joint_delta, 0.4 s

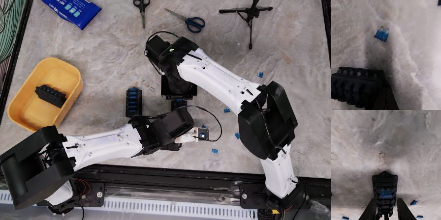R joints 44 124 103 -72 1 44, 295 -24 65, -2 -4 -100, 0 -100 5, 28. L joints -61 99 51 -15 -6 35, 199 -20 20, 31 -34 -89, -94 2 -34, 0. Camera -2 -5 845, 31 3 -95, 1 -100 -3

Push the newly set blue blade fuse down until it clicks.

R500499496503498500481 L501516490468505504501
